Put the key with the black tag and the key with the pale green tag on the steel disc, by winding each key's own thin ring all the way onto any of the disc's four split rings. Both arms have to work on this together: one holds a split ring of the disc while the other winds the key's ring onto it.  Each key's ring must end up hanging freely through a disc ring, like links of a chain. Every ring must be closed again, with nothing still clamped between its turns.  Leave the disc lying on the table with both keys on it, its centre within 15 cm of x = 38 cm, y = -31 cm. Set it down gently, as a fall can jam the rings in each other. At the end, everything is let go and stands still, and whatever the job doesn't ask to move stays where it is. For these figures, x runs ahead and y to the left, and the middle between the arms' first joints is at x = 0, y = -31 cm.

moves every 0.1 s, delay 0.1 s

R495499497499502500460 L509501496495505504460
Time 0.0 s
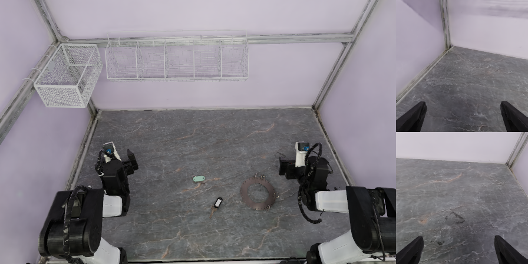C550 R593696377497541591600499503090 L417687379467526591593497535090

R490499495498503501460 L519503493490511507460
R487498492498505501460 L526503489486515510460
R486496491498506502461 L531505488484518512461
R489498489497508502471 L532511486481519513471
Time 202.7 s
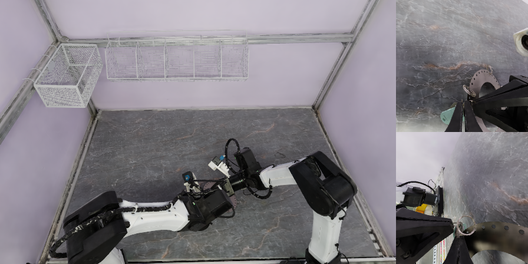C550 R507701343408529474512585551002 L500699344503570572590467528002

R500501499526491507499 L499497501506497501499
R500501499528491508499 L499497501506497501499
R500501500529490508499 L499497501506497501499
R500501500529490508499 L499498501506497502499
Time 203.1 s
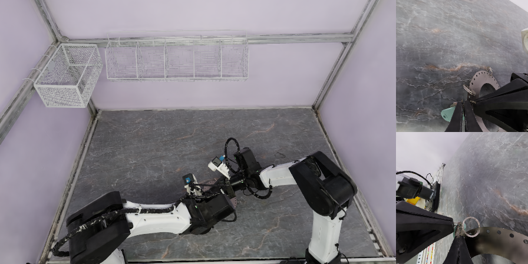C550 R507701343408529473501570571002 L500699344500565576590467528002

R500501500529490508499 L499498502506497502499
R500501500522493506499 L499498502505498501499
R500501500515496504499 L499498502503499500499
R500501500509497502499 L499498502
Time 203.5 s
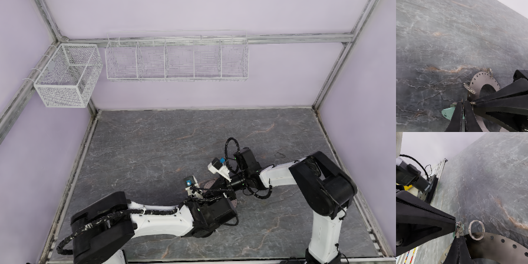C550 R507701343409529472493557582002 L500699343499563578590467528002

R500501500506498501499 L499497502
R500501500504499501499 L499498502
R500501500504499500499 L499498502
L499498501
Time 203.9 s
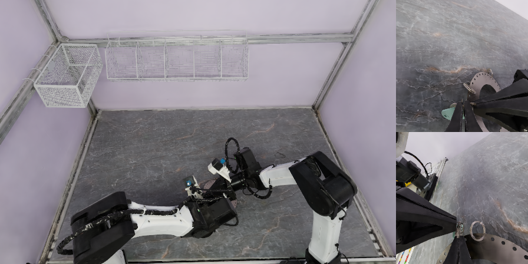C550 R507701343409529472492554584002 L500699344499563578590467528002

L499498501
L499498501
L499498501
L499498501
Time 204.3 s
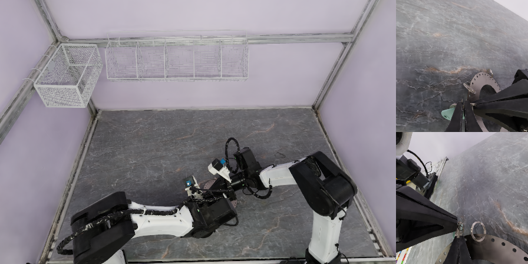C550 R507700343409529472491552585002 L500699344499562578590466528002

L499498501
L499498501
L500498500501500500514
L500497500501499500505
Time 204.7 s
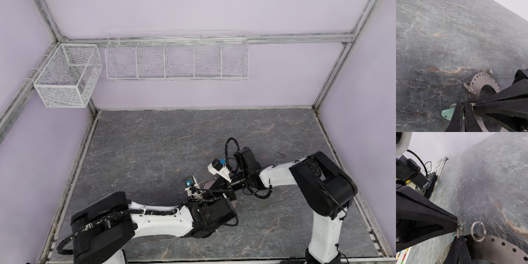C550 R507700343409530472491552585002 L500699344498562579590467528004

L501497500
R501501508502503501499 L507500495498502498500
R501500510503503501499 L510503493496503498500
R501500510503503501499 L511504492495504497500
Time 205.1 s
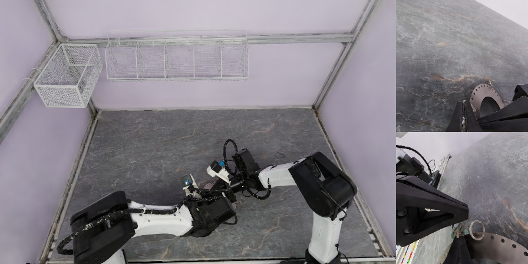C550 R506701341410529469489554583002 L497697346494558581590468530002

R501501508502502500499 L510504493495503497500
R501501507 L510503494495503496500
R501502505 L510502495496503497500
R500502504 L508501497498502497500
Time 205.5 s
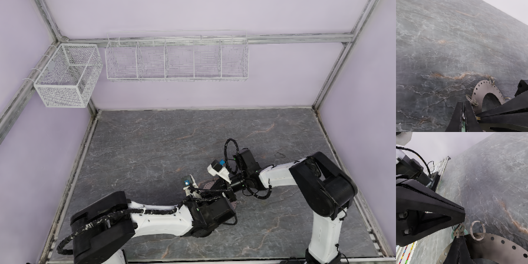C550 R507700342409529470490554584002 L498698345495561579590468529002

R499502503 L505500498
R499502503 L504500498
R499502502 L504500498
R499501502 L504500499
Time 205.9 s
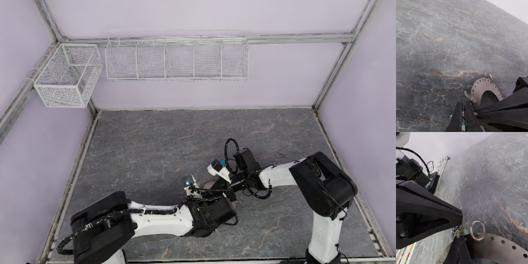C550 R507701342409530471491554584002 L499698344496561579590468529002

R499501502 L503500499
L502500499
hold
hold
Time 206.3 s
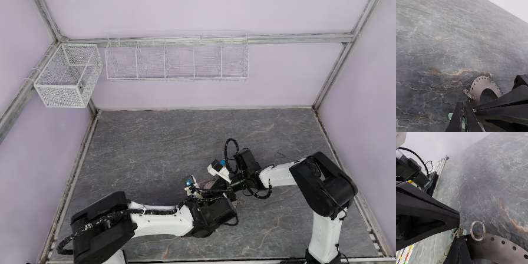C550 R507701342409530471491554584002 L499698344497561579590467529002

hold
hold
hold
hold
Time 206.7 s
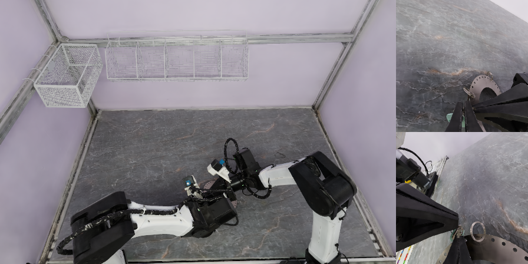C550 R507701343409530471491553584002 L499698344497561579590467529002

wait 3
L499497500500500500509
L498495499500500500509
L497493498500500501506
R501501498 L495492499
R501501498 L493492499
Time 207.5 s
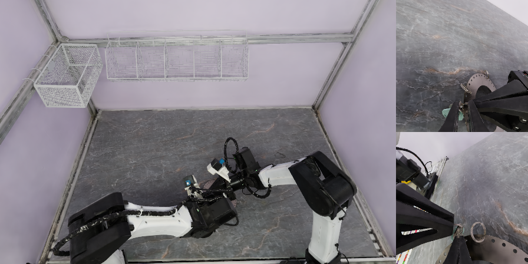C550 R506700343409530471491553584002 L500697343500561579589465528011

R501501498 L492491499500498503500
R501501498 L492493500500498503500
R501501498 L493495501500498503500
R501501498 L493498501500499504500
